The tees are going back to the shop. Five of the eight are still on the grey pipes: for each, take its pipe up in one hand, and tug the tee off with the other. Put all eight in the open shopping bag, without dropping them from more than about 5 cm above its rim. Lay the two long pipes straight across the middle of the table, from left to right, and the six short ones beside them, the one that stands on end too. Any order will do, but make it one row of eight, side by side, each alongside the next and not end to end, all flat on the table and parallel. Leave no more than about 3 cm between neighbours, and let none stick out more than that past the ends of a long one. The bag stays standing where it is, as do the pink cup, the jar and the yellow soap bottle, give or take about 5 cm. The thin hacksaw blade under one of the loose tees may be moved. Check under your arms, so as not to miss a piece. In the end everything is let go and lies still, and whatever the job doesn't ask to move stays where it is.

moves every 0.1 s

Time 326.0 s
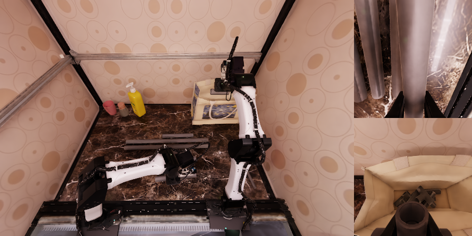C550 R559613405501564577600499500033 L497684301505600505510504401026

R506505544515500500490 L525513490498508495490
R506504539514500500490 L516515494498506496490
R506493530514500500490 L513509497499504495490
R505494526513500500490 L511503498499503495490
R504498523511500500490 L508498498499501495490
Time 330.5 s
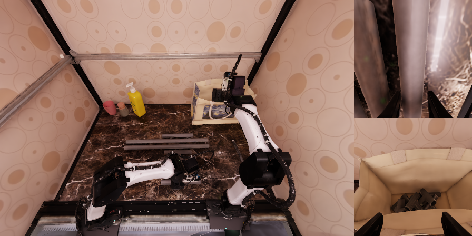C550 R561619397501552585600500499079 L501696298504600500503500400036

R498496498 L503482501502500496500
R499494498 L504474502503500493500
R500493498 L506463503504500490500
R500494499 L508453504505500488500
R501498500 L505450505504501490509
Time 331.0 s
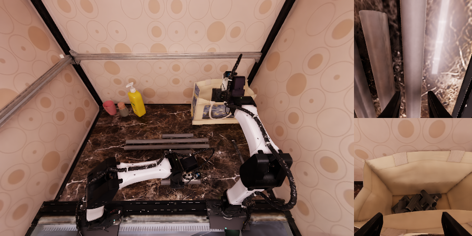C550 R560618397501550586600500499079 L502691298508600502503502400036

L500453504503501493509
L485459506502502497531
L472463508501501499527
L463467511500501500523
L462474509500500500509
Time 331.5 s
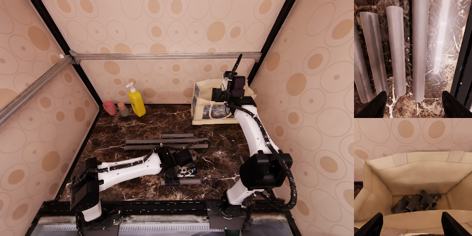C550 R560617397501550587600499499079 L495678301512599504503504400077

L467481506499501501505
L479486501
L483487501
L485487501
L484486501
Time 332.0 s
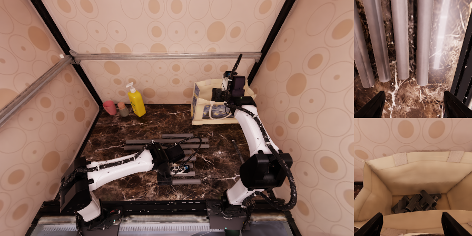C550 R560617397501550587600499499079 L487677303508600503502503400079

L486485502500500498500
L488486501
L489487501
L488488500
L489487501
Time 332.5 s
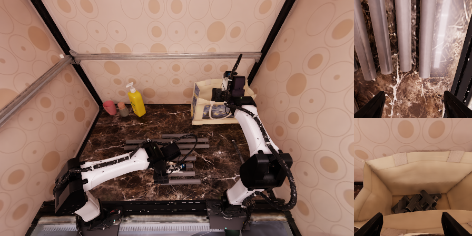C550 R560617397501550587600500499079 L483676304508600503503503400079

L492487500
L495488499
L497489498
L497490498
L497490498
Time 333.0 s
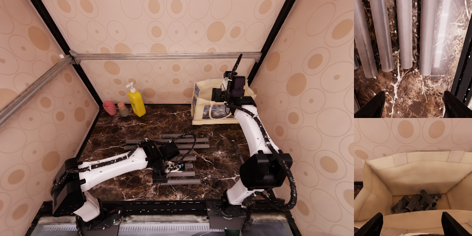C550 R560617397501550587600500499079 L482675304508600503502503400079

L497490498
L498491499
L499494499
hold
hold
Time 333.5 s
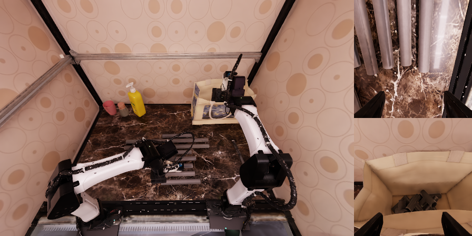C550 R560617397501550587600500499079 L481673304510599503502503400079

hold
hold
hold
hold
hold
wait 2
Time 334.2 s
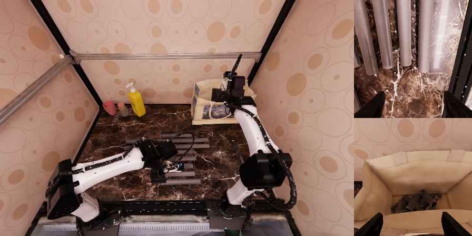C550 R560618397501550586600500499079 L481673304510599503502502400079

hold
hold
hold
hold
hold
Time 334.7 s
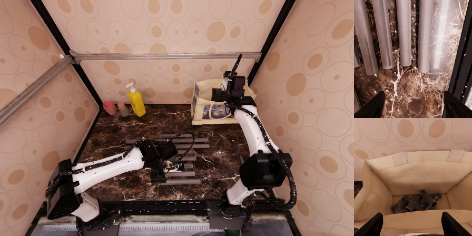C550 R560618397501550586600500499079 L481673304510599503502502400079

done
